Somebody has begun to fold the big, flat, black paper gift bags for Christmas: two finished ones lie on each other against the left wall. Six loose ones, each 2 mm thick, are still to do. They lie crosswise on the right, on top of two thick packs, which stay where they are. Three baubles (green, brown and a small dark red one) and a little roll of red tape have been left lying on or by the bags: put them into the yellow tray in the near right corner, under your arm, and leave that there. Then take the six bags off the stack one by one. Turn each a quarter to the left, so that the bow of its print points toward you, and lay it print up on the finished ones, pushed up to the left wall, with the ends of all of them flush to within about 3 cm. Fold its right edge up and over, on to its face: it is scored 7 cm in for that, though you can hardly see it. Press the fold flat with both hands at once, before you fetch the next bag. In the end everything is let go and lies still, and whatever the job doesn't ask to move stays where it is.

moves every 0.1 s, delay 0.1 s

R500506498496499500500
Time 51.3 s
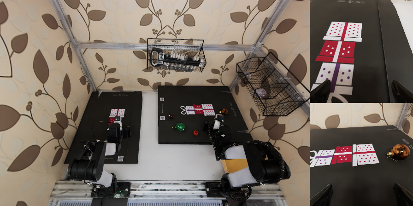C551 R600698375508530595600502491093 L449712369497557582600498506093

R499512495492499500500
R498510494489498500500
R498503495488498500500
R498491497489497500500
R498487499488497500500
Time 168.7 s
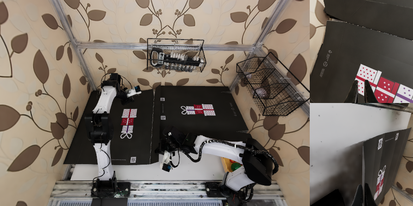C551 R505698323435576503424435502001 L469681403548581533532519407009

R469503511499494506499
R471505509499496505499
R474505507498497504499
R472506508498498504499
R476506505498498503499
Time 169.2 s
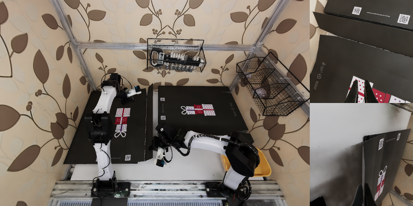C551 R497701328434575500425434498001 L469681403548581533532519407009

R478505502498498503499
R480504501498498502499
R481504500
R483505500
R485506500
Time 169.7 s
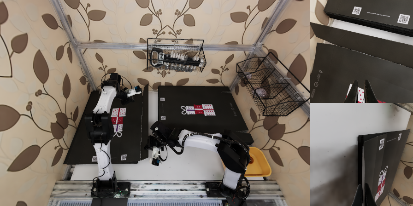C551 R491702329434575499425434497001 L469681403548581533532519407009

R487506501498500501499
R488505501
R489504501
R490504501
R490504501
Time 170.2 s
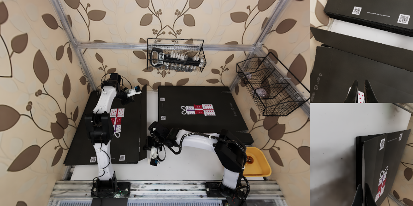C551 R489703328434575498425434496001 L469681403548581533532519407009

R491504501498500502515
R491504501498500502515
R491504501498500502512
R492505501
R494505500
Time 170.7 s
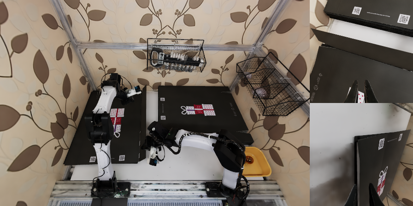C551 R488703329434575498425434495016 L469681403548581533532519407009

R496502499
R498499499
R499499499
hold
hold
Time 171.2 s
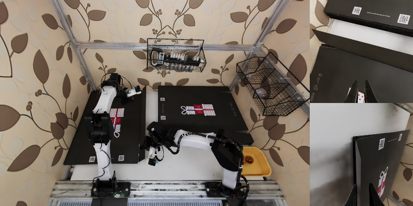C551 R486704329433574497426433497016 L469681403548581533532519407009

hold
R497498500500501498500 L500503502
R493495499499502497500 L500506504502500500500
R481495499499503496520 L500512505
R472498499500504494520 L500518505
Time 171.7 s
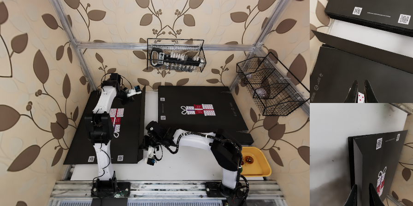C551 R484702329432574497426432497020 L469681403548581534532520407009

R469506501500506492525 L500521503
R472513502500507490515 L500522504499501500500
R480517502500507490510 L500520505500501500500
R485519503500506490500 L500519507501500500500
R491520503501506491500 L500531507
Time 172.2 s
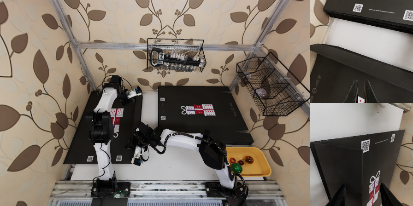C551 R468701328434576498424434500051 L469686405548581535532521408009

R494520503501505493500 L500544507
R500518502501504494500 L500541505
R502517502501503495500 L500545504
R502515503501502496500 L500545503
R501513504502502496500 L500544502500500500500
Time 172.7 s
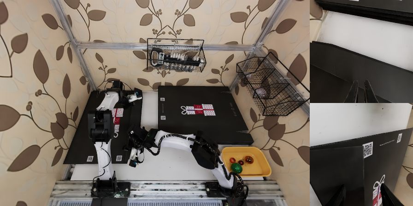C551 R464707328438578500422438502052 L469698406548581535532521407009

R501516503502502496500 L499549500498500500500
R502518502502502496500 L499549499498500501500
R510526500500502493500 L495545493495499503500
R516532498500502490500 L492538490494498504500
R521535497499502488500 L490531489493498505500
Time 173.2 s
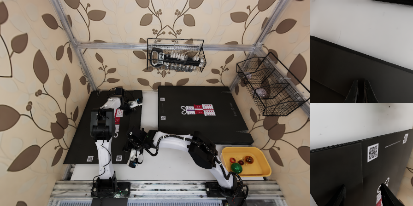C551 R464711328439580500420439503052 L468714405547582532532518407009

R520532497499502489500 L492524490494498504500
R524538496498502487500 L492528487492498505500
R527542495498502485500 L490531484491498506500
R529545494498502484500 L489533483490498506500
R531547494497502483500 L489535481490498506500
R532549493497502483500 L488537480489497507500
R534552493497502482500 L487539479488497507500
R535554492497502481500 L486540478488497508500
R537556492496502480500 L486542476487497508500
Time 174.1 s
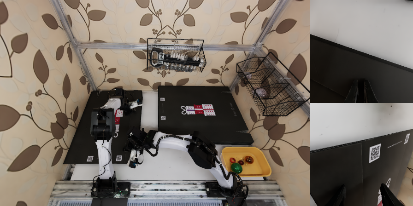C551 R464711328439579500421439503052 L468715405546583532532518407009

R538557491496502479500 L485543476487497508500
R537557491496502479500 L485543476487497508500
R538557491496502479500 L485542476487497508500
R538557491496502479500 L485542476487497508500
R537557491496502479500 L485542476487497508500
R537557491496502479500 L485542476487497508500
R537557491496502479500 L485542476487497508500
R537557491496502479500 L485542476487497508500
R537557491496502479500 L485543476487497508500
R527541493497502485500 L490530482490498506500
R516524495498501491500 L495518488494499503500
R510512497498500494500 L496508491495500502500
R505500499499500497500 L499499494497500501500
R506489502500503498500 L498489497498500501500
R507479505500506499500 L498479499499500501500
R519474507500513499500 L498478499
R530468509501519499500 L499480498
